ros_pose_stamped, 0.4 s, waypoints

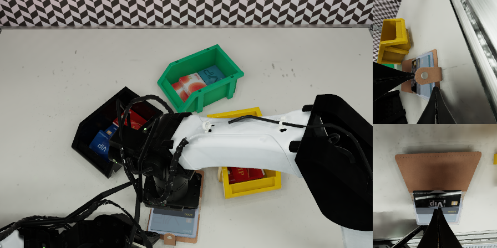R 167 23 33, 6 -2 -100, -13 -99 1, 0. L 106 65 15, 42 -65 -63, -74 16 -65, 0. Camera -122 -3 715, 58 0 -81, 0 -100 0
right_pose: {position: {x: 0.1675, y: 0.0229, z: 0.0334}, orientation: {x: 0.997, y: -0.065, z: 0.029, w: 0.007}}
right_gripper: {position: 0.0000}
left_pose: {position: {x: 0.1065, y: 0.0646, z: 0.0150}, orientation: {x: -0.486, y: 0.762, z: -0.428, w: 0.001}}
left_gripper: {position: 0.0000}

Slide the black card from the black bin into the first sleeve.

right_pose: {position: {x: 0.1663, y: 0.0225, z: 0.0148}, orientation: {x: 0.997, y: -0.065, z: 0.029, w: 0.009}}
left_pose: {position: {x: 0.1049, y: 0.0689, z: 0.0103}, orientation: {x: -0.487, y: 0.768, z: -0.416, w: 0.006}}
